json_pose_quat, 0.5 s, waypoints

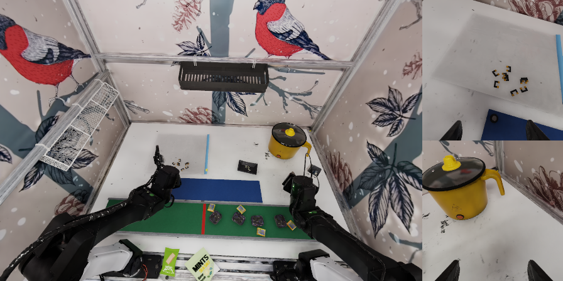R 314 -336 133, 83 -40 -39, -47 -87 -12, 64. L 326 224 107, 81 13 -57, 25 -96 14, 64. Camera -82 29 809, 66 2 -75, 4 -100 1
{"right": {"position": [0.314, -0.336, 0.133], "rotation": [0.088, 0.798, -0.236, 0.547], "gripper": 0.064}, "left": {"position": [0.326, 0.224, 0.107], "rotation": [0.002, 0.874, 0.144, 0.465], "gripper": 0.064}}

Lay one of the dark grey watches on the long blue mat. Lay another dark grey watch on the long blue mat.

{"right": {"position": [0.228, -0.299, 0.116], "rotation": [0.061, 0.836, -0.455, 0.301]}, "left": {"position": [0.223, 0.085, 0.106], "rotation": [-0.014, 0.918, 0.344, 0.194]}}
